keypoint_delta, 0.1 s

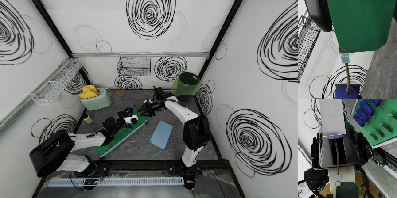R -58 562 349, -89 38 -23, 44 85 -29, 36. L -130 594 395, 52 1 85, 35 91 -22, 19. Camera 801, 0 77 64, 100 0 0

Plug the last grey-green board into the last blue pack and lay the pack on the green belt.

R499500501499496501502504498 L501498499491483507504517498
